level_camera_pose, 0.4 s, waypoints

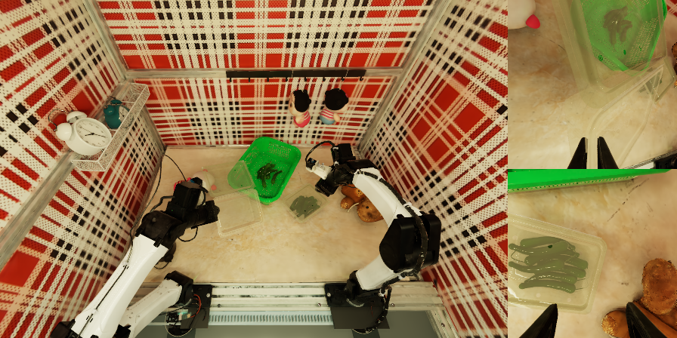R 282 711 494, -16 91 38, 63 -21 75, 64. L -136 642 336, 36 76 54, 90 -44 2, 11. Camera 871, 0 78 63, 100 1 0
R571678373484591538563479575064 L466660334536576554590456502011

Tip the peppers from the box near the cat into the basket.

L461671322553576538580440506009
